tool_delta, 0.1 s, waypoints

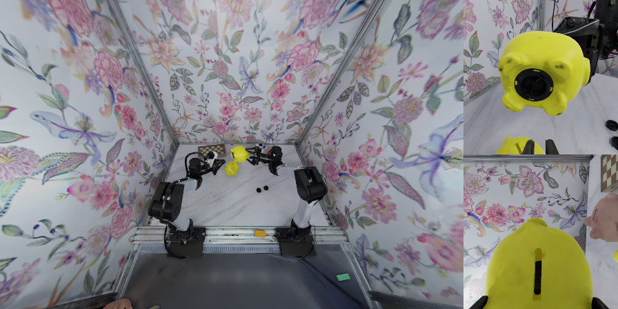R 100 653 560, -95 1 30, 1 100 -2, 76. L -54 660 502, 87 3 50, 50 -2 -87, 10. Camera 885, 0 76 65, 100 0 0

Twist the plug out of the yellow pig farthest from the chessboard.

R500501500500500500462 L510499529495502511499
